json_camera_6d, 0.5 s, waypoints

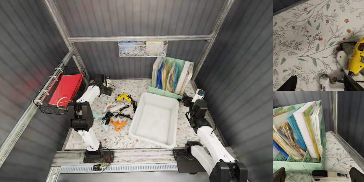R 393 37 794, 24 -62 75, 95 30 -6, 93. L -254 -4 962, 4 9 99, 95 31 -6, 75. Camera 875, -2 -64 -77
{"right": {"position": [0.393, 0.037, 0.794], "rotation": [0.191, -0.729, -0.657, 0.952, 0.301, -0.056], "gripper": 0.093}, "left": {"position": [-0.254, -0.004, 0.962], "rotation": [0.313, -0.946, 0.078, 0.949, 0.309, -0.063], "gripper": 0.075}}

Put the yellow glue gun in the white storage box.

{"right": {"position": [0.393, 0.037, 0.794], "rotation": [0.191, -0.729, -0.657, 0.952, 0.301, -0.056], "gripper": 0.093}, "left": {"position": [-0.176, 0.019, 0.968], "rotation": [0.732, -0.596, 0.329, 0.669, 0.541, -0.509], "gripper": 0.054}}
